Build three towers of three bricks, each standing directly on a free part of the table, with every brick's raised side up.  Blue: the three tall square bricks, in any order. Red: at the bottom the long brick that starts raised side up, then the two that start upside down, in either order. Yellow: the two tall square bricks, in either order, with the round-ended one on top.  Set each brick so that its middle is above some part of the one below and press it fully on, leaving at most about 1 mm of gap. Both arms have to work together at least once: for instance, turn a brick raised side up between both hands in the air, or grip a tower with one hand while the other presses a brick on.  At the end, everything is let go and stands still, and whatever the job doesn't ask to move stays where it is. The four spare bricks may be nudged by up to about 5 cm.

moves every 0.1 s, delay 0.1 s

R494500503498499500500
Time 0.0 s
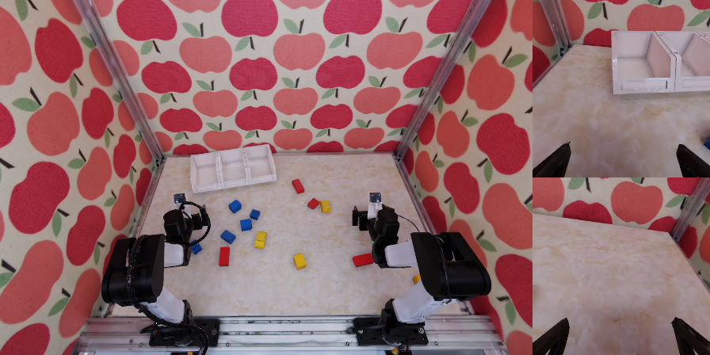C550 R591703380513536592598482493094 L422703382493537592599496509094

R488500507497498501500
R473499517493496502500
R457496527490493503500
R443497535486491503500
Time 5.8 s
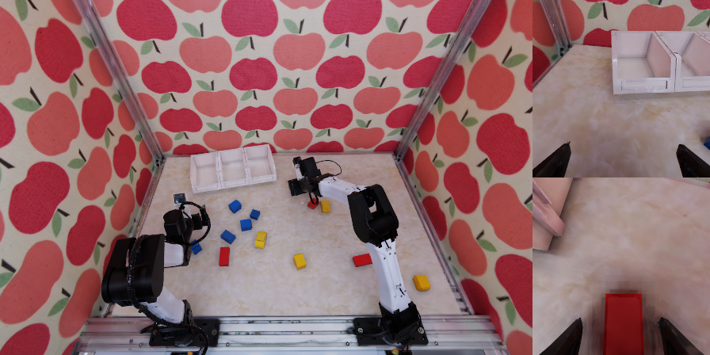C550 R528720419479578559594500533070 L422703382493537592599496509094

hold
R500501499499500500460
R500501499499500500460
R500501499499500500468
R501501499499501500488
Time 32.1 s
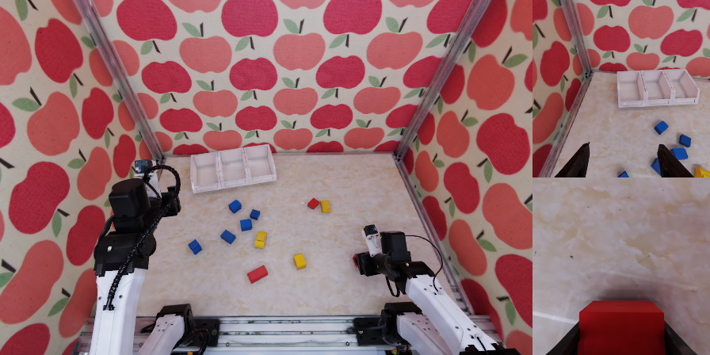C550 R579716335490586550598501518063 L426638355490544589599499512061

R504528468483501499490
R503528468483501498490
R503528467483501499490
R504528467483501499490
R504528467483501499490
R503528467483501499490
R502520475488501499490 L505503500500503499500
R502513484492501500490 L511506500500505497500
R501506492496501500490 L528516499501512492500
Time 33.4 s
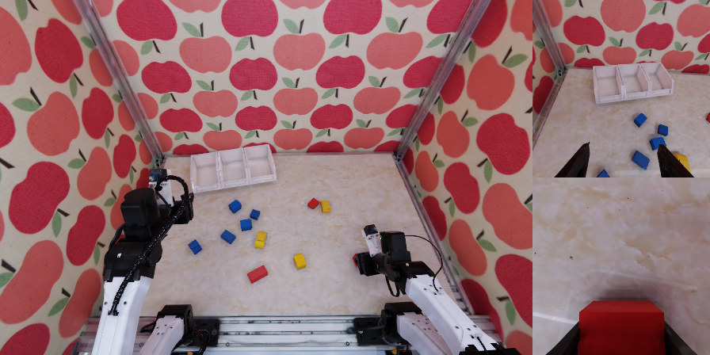C550 R579716335490586549598501517063 L438646354511543590599489493061

R486456505496501506490 L577529498505535475500
R470450513489503517490 L578525497507536475500
R456455513481504528490 L577523496507535474500
R445468511473506536490 L577521495508536474504
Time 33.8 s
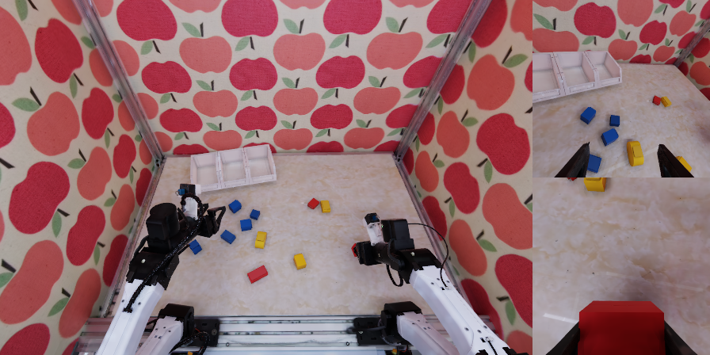C550 R573700341482587547598513515063 L464662352554533578583466457061

R438473509471506540490 L576518495508536474500
R433470509472506542490 L568512495509532475500
R431466512473507543490 L561504494511529476500
R430464514473507544490 L548494493512523479500
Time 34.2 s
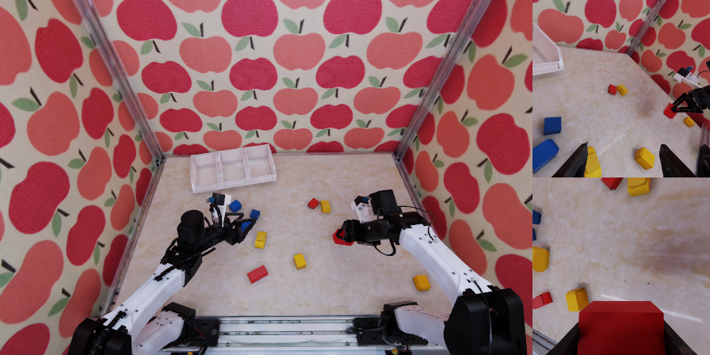C550 R555694348452584525587549500063 L486677352581522554557447437064

R430462514473506545490 L538484492514519481500
R430459517473506545490 L525481492513512486500
R430456520474506545490 L517485492510507491500
R433456519476506544490 L508489492506504495500
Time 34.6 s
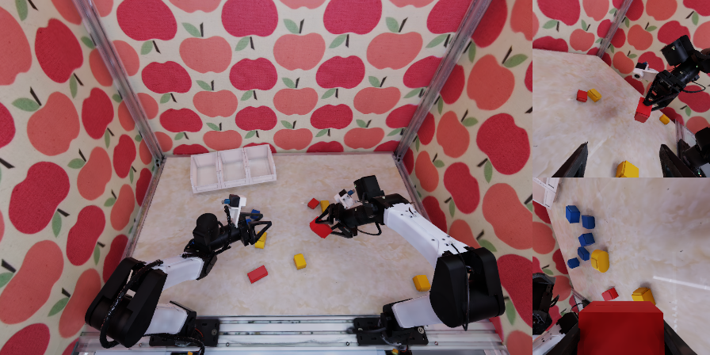C550 R535688353424564510561576476063 L496675352590505544540447425064

R436456518478506542490 L503496494503502497500
R445460513482504537490 L500502496
R453467508484503531490 L500506497
R467475504489501522490 L500509497
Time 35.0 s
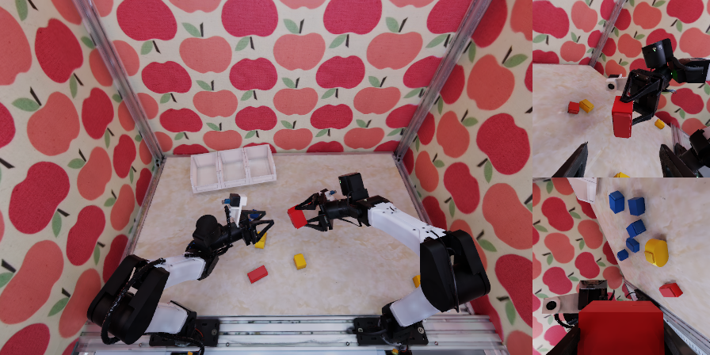C550 R519681357409540507533584458063 L497672351590500543537450422064

R476478502495500514490 L500510497497501501500
R487482502499499509490 L500509497497501501500
R493488501500498506490 L500505497
R497494500500498504490 L500502498
